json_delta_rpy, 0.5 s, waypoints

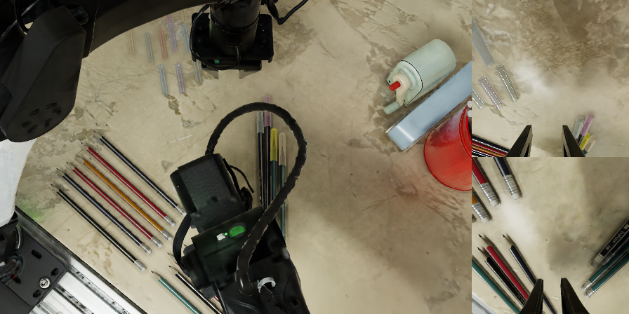R 178 39 40, 2 4 -100, 91 -42 0, 20. L 378 198 53, -14 -3 -99, 62 -78 -6, 29. Camera 150 14 756, 19 14 -97, 61 -79 0

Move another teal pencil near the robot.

{"right": {"position": {"x": 7.5, "y": -76.3, "z": 5.1}, "rotation": {"roll": 3.3, "pitch": 0.3, "yaw": -28.4}, "grip": 0.23}, "left": {"position": {"x": -40.3, "y": -128.7, "z": 2.3}, "rotation": {"roll": -1.0, "pitch": -3.2, "yaw": -2.9}, "grip": 0.33}}
